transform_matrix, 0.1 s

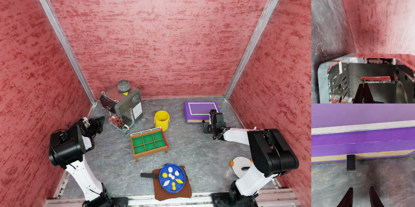R 405 -297 51, 66 -10 -74, -12 -99 3, 21. L 464 404 112, 94 -31 -17, 14 -12 98, 0. Camera -99 62 803, 70 -1 -71, -4 -100 -2
right matrix: 0.739 -0.121 0.662 0.405 -0.068 -0.992 -0.105 -0.297 0.670 0.033 -0.742 0.051; gripper: 0.021
left matrix: 0.327 0.138 0.935 0.464 0.942 -0.123 -0.311 0.404 0.072 0.983 -0.170 0.112; gripper: 0.000

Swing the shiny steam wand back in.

right matrix: 0.704 -0.069 0.706 0.420 -0.046 -0.998 -0.052 -0.285 0.708 0.004 -0.706 0.064
left matrix: 0.290 0.111 0.951 0.472 0.954 -0.110 -0.278 0.411 0.074 0.988 -0.138 0.118
